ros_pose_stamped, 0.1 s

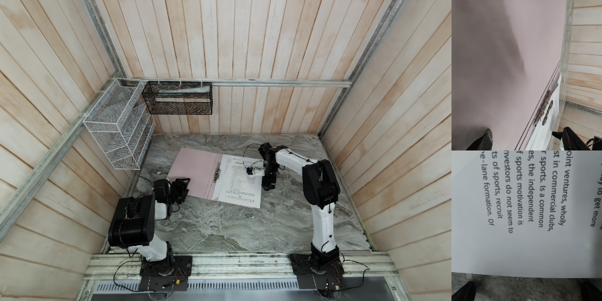R 382 -158 13, 0 1 -100, 98 -21 0, 92. L 348 260 41, 77 -41 -48, 42 -23 88, 63. Camera -126 72 876, 65 -1 -76, -1 -100 1
right_pose: {position: {x: 0.3816, y: -0.1578, z: 0.0130}, orientation: {x: -0.776, y: -0.630, z: -0.003, w: 0.002}}
right_gripper: {position: 0.0922}
left_pose: {position: {x: 0.3475, y: 0.2603, z: 0.0413}, orientation: {x: 0.738, y: 0.442, z: 0.263, w: 0.437}}
left_gripper: {position: 0.0632}

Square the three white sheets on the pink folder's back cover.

right_pose: {position: {x: 0.3840, y: -0.1392, z: 0.0090}, orientation: {x: -0.780, y: -0.626, z: -0.007, w: 0.013}}
right_gripper: {position: 0.0929}
left_pose: {position: {x: 0.3432, y: 0.2623, z: 0.0335}, orientation: {x: 0.741, y: 0.453, z: 0.252, w: 0.427}}
left_gripper: {position: 0.0641}
